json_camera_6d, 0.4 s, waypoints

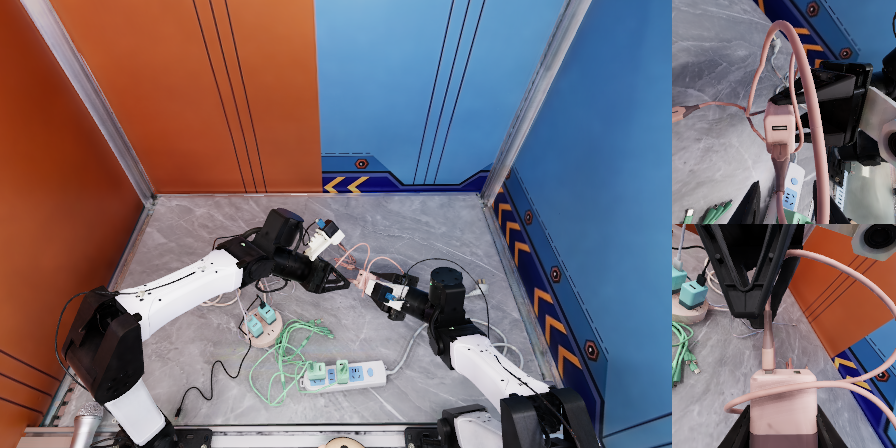R 84 136 809, -77 -27 58, 36 -93 3, 39. L 10 126 776, 84 35 42, 39 14 -91, 38. Camera 875, 0 -65 -76
{"right": {"position": [0.084, 0.136, 0.809], "rotation": [-0.533, -0.231, -0.814, 0.357, -0.933, 0.031], "gripper": 0.039}, "left": {"position": [0.010, 0.126, 0.776], "rotation": [0.375, -0.927, 0.014, 0.393, 0.145, -0.908], "gripper": 0.038}}

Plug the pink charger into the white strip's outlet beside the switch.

{"right": {"position": [0.084, 0.136, 0.809], "rotation": [-0.534, -0.232, -0.813, 0.358, -0.933, 0.031], "gripper": 0.028}, "left": {"position": [0.036, 0.121, 0.787], "rotation": [0.404, -0.913, 0.055, 0.412, 0.128, -0.902], "gripper": 0.038}}
